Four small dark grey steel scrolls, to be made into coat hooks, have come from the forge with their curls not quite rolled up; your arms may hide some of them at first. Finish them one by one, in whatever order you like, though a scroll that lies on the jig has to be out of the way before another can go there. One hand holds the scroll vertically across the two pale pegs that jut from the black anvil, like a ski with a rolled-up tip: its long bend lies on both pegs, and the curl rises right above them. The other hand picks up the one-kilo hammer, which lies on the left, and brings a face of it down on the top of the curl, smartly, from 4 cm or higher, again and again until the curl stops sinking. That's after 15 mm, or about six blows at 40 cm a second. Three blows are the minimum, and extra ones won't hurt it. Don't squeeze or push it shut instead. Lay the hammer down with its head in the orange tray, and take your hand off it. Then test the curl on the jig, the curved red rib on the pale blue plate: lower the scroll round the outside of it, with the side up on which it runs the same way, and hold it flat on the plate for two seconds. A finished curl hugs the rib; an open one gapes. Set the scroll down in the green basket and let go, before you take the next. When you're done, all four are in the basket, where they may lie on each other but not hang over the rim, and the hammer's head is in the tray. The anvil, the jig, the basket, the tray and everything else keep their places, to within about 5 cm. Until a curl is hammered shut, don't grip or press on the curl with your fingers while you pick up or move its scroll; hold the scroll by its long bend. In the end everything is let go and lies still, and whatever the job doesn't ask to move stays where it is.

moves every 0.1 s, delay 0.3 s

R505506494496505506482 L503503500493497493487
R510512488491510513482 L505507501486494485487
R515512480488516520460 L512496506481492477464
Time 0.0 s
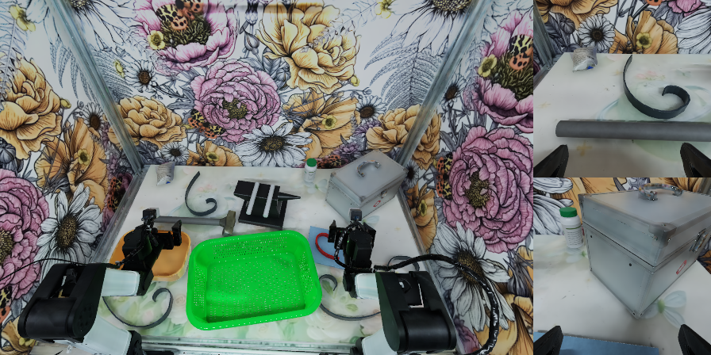C547 R568695377517529594599493484094 L412696381506528596600497495093

R518509475486521524460 L517482512479490472471
R522506472486524527468 L522477514477488470485
R524505471485526528488 L523481511473486470500
R525506469485527528500 L524491506470485471500
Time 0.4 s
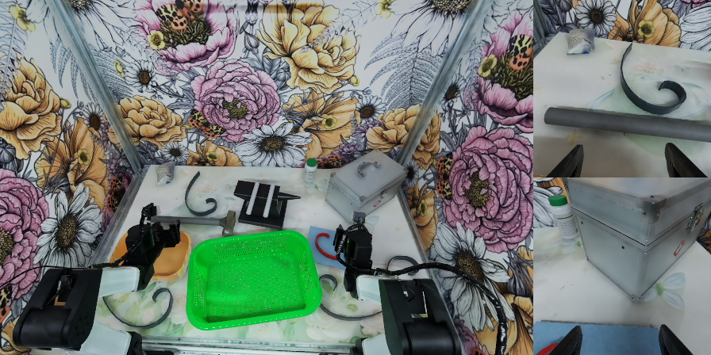C547 R570698372521540589597505475042 L416695384507539592598480501053

R524507467485528528500 L523496504468483472500
R523508466486528527500 L522503502466481474500
R522507465486529527500 L522507500465480475500
R520505464487529526500 L522508496466478477500
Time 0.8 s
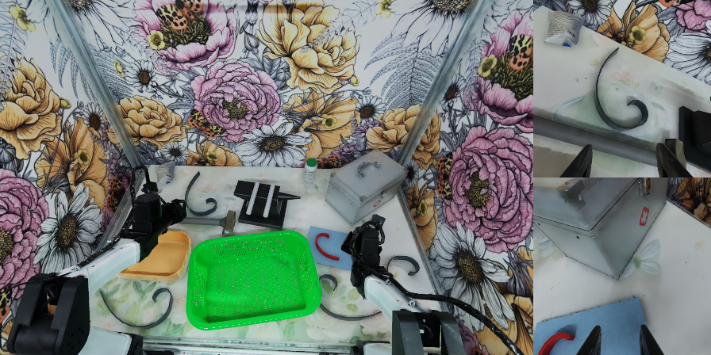C547 R576698364528557578584525452031 L425682391512553584587454517053

R519502464488529526500 L521508495466477479500
R517501464490530525500 L520510493466475481500
R516500463490530525500 L519511491466474483500
R515500463491531524500 L518514487466472486500
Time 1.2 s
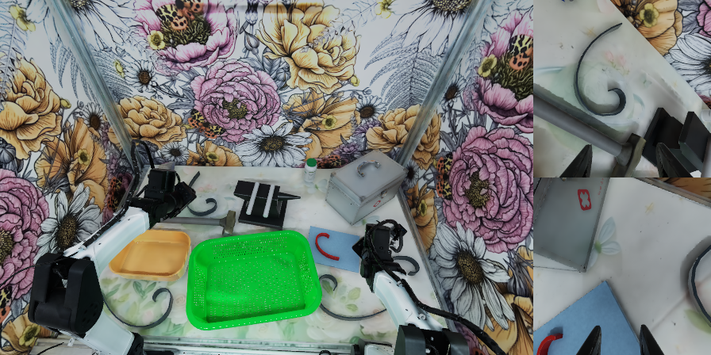C547 R584699355532572561558536427031 L434679396514572568570444545053

R515499463491531523500 L517517484466472488500
R513498464491531522500 L516520481466471491500
R512498464491531522500 L513523478466470493500
R511499464490532521500 L510527475466470496500
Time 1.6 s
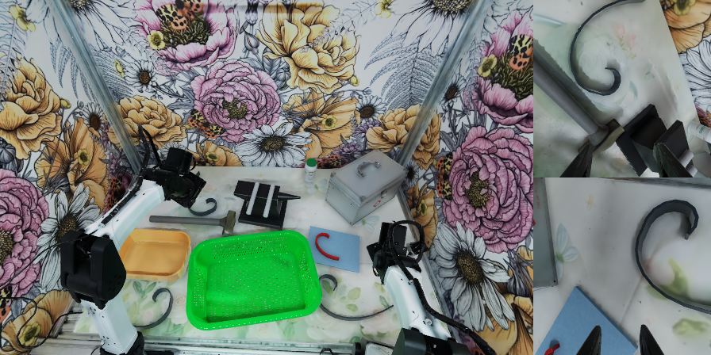C547 R590699345531584545524538411031 L442679399513586550547451573053

R511500463490532521500 L508529473466471499500
R509500464490532521500 L505533474469476501500
R509498464490533520500 L503535475472480503500
R507498465490533519500 L500534477478487503500
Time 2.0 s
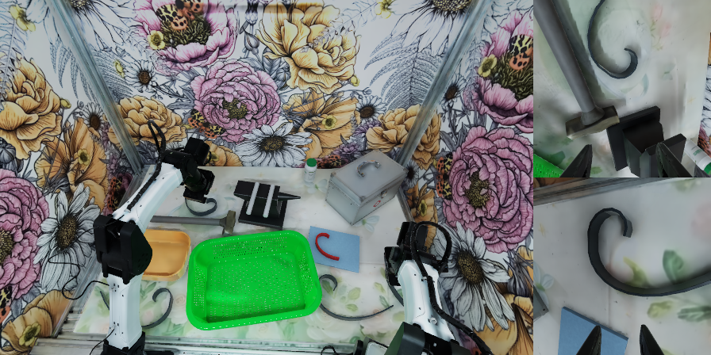C547 R596698335525592529487533407031 L448684399508595529522470593053

R506497465490533519500 L499530482484492503500
R506497466490533518500 L497520483488496503500
R507497468489532518500 L496512484491499502500
R507501473491528515500 L497510485491499502500
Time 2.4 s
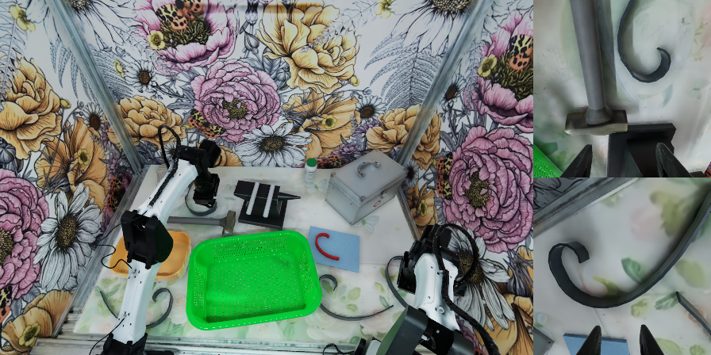C547 R601698326516598515451521415031 L450693398504599514508486599053

R507505478492524513500 L497510485492500502500
R501510482493516509500 L497507487493500502500
R498511486494509507500 L497508488493500502500
R496507490496505505500 L498506488494500502500
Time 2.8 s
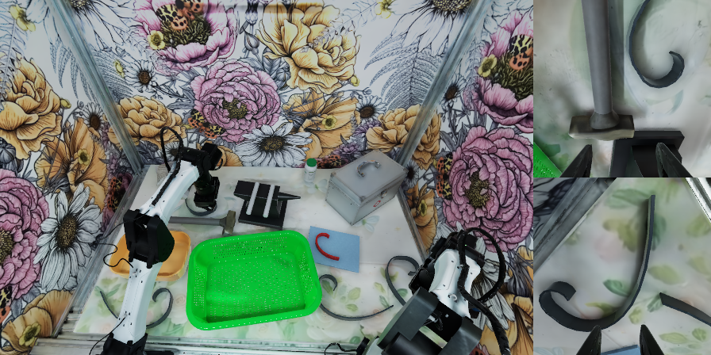C547 R606699319506600506426508433031 L449694397504599512507488599053

R495505492496503504500 L498506488494500502500
R494504492496502504500 L498506489494500502500
R494503493496502503500 L498506491495500501500
R494503493497502503500 L499505494496499501500
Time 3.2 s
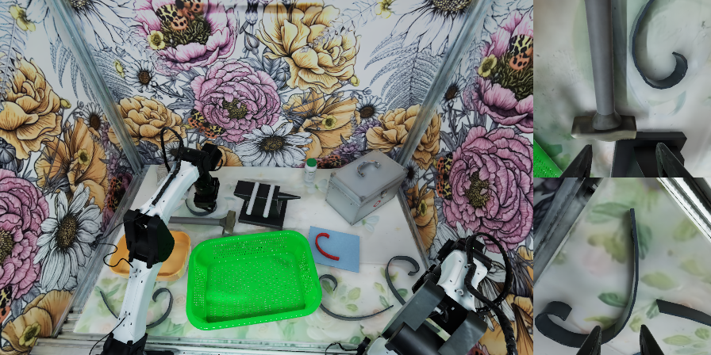C547 R608701317503600503422504438031 L449694396503599510507489599053

R494503493497502503500 L500504498
R494503493497501503500 L500503500
R495502494497501503500 L501499502
R496501495497500502500 L501495502
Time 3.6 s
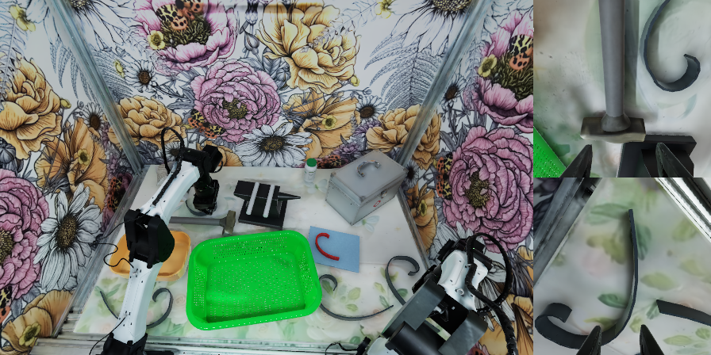C547 R607701317502600503421504439031 L449696394502600505507495600053

R498500496 L501494503
R499500498 L501496502
L501496502
hold
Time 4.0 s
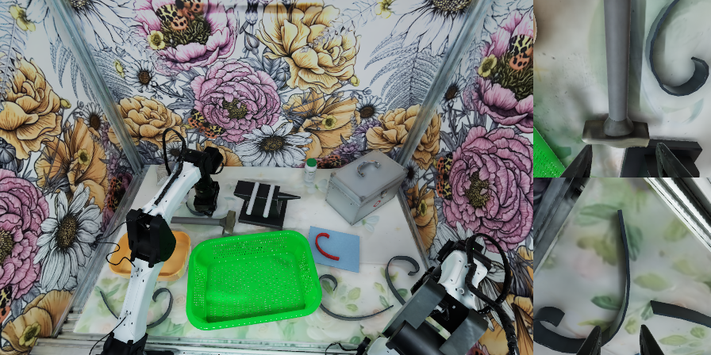C547 R606702315499600501421500439031 L449697394501600504506496600053

hold
hold
hold
hold
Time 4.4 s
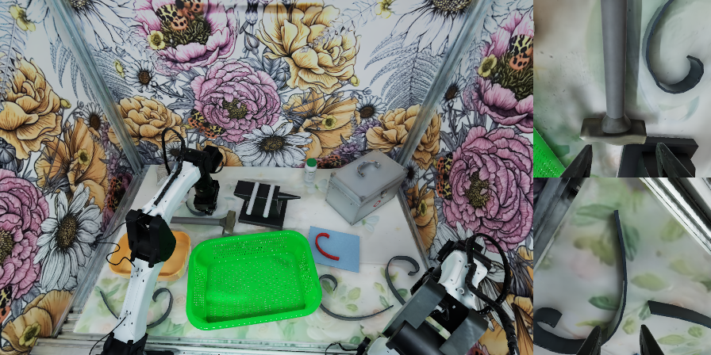C547 R606702315499600500421499439031 L449696394502600506506494600053

R504507505502502498500 L501507504502501500500
R508515510505504496500 L502514508503501499500
R506528510505505496500 L502528508501501500500
R505536510504505496500 L502532508501501500500
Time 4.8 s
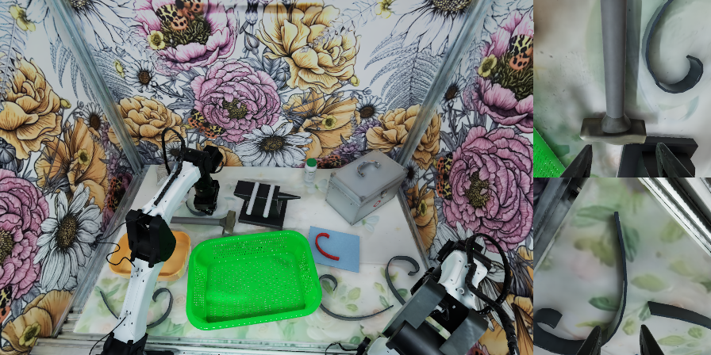C547 R606702315500600500421500439031 L449696394502600506506494600053

R503535508503503497500 L502534507501501500500
R503530507503501498500 L501538505500501500500
R503521507503500498500 L500534503500501500500
R502515506502499498500 L500531503500501500500
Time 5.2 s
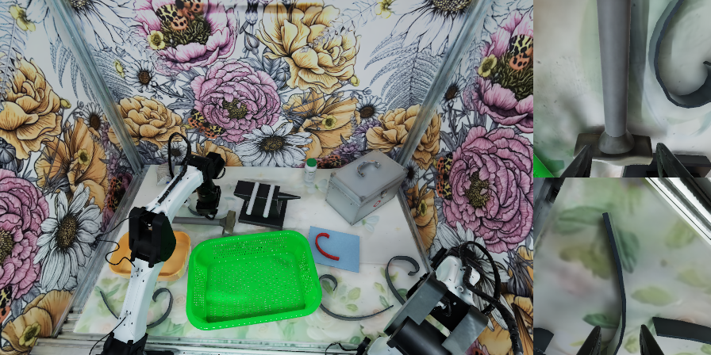C547 R605713314499600500418499443031 L449707394501600502506498600053

R500508505502499499500 L499524500499501501500
R499504503501499500500 L498520498498501501500
R499502503 L498516497
R499502503 L498514497
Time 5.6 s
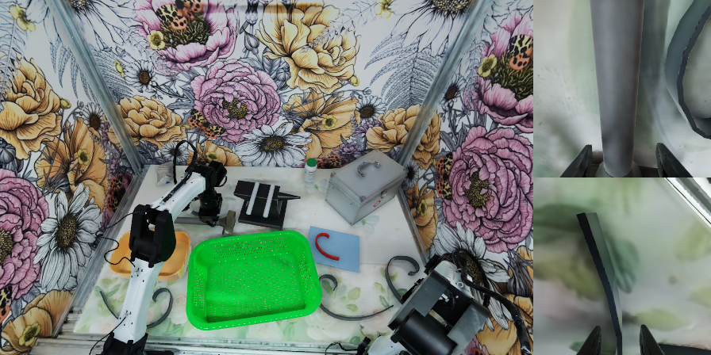C547 R604718314499600499418499443031 L449715394500600501506499600053

R500501503 L499512498
R500501503 L499511498
R500501503 L498510498
R500501503 L498510498
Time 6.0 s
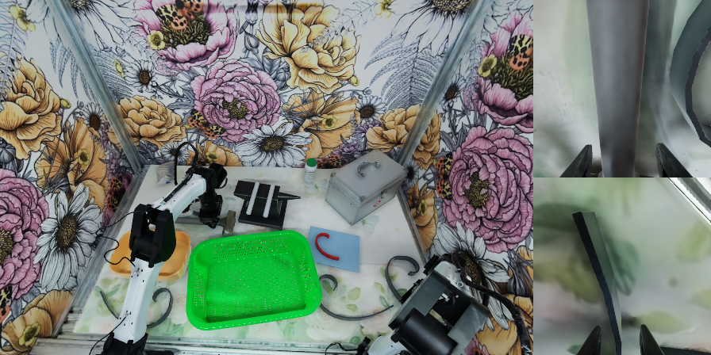C547 R604718314499600499418499443031 L449716394500600501506499600053

R500501503 L498509498
R500501503 L499506498
R499501502 L499503500
R499501502
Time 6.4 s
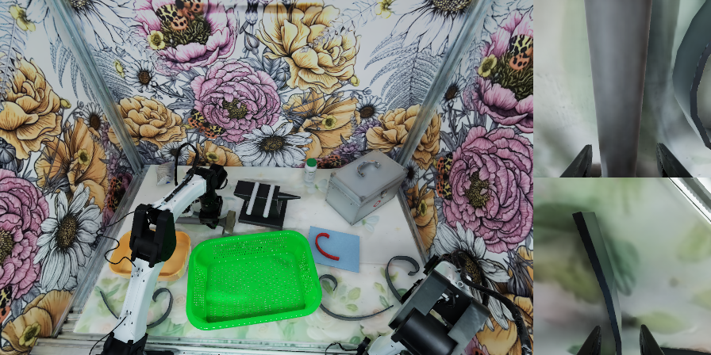C547 R605718314499600500418499443031 L449718393500600499507501600053

hold
hold
hold
hold
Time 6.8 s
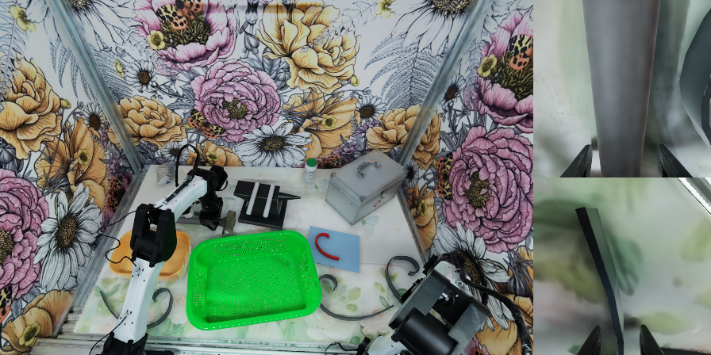C547 R605719315500600500418500443031 L449719393499600499507501600053

R499500500500500500469 L500499500500500500460
R500499500500500500469 L500499500500500500460
R500500500500500500488 L500499500500500500466
L500499501501499500475
L500499501501499500475
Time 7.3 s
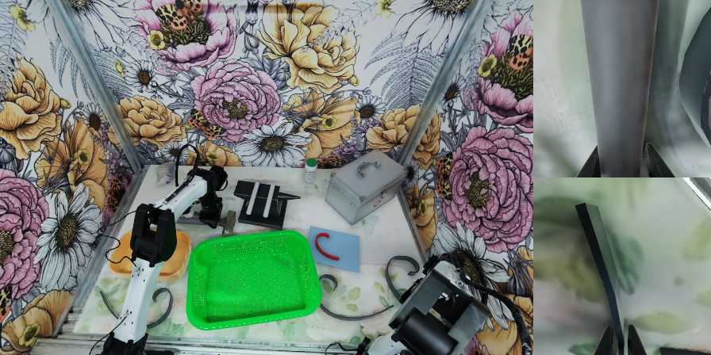C547 R604719315499600500418499443003 L449719393499600498508502600026

L500499501501499500475
R500493500 L501478505505499498490
R499486501501500500497 L503457509509499496490
R499471500 L498447504509500496490
R498457498499500500497 L494437500508500497490
R501441506501496495497 L489420494509500497490
R504432514503492489497 L483403490510500497490
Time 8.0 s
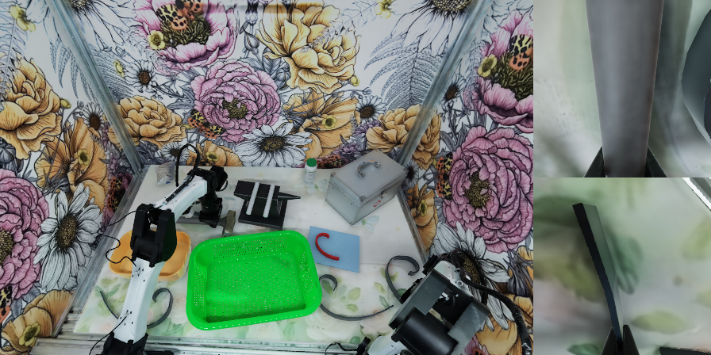C547 R604718314498600499418498443004 L448719393499600498509502600026

R501432524505485483497 L482383494517501495490
R498435530506481479497 L483368500524501494490
R495439538508478476497 L491359513535503492490
R496440545511476473497 L498358521543504491490
